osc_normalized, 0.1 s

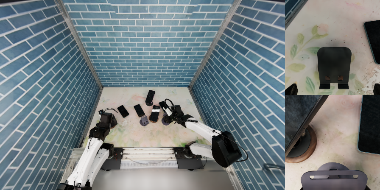R 284 -177 82, 50 30 -81, 53 -84 2, 58. L 208 335 150, 62 28 -74, 45 -89 3, 93. Camera -115 51 871, 64 -1 -77, -1 -100 0

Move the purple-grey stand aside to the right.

[-0.011, -0.057, 0.066, -0.014, 0.012, -0.050, 0.04, 0.000, 0.000, 0.000, 0.000, 0.000, 0.000, -1.00]
